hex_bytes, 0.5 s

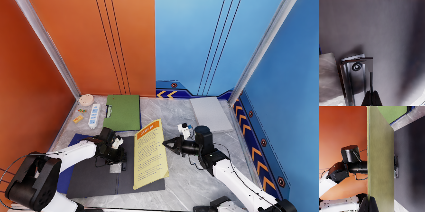R 35 638 318, -90 31 30, 33 94 0, 2. L -179 809 306, 52 86 3, 85 -52 8, 4. Camera 835, 1 76 65, 100 -1 0

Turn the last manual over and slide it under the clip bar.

7D1B528657BB8057E0FFF800800800800800800FFF
